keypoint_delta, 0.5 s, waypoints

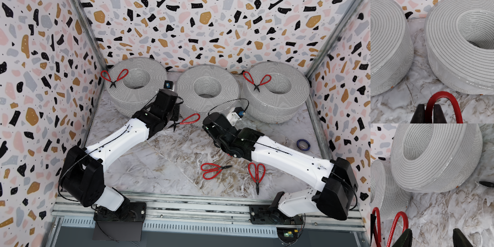R 108 720 440, -15 63 76, 67 63 -39, 42. L -61 725 533, 13 61 78, 99 0 -17, 9. Camera 931, 0 85 52, 100 0 0

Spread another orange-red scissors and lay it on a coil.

R603578513440529445482488514 L453494638423503507442502490
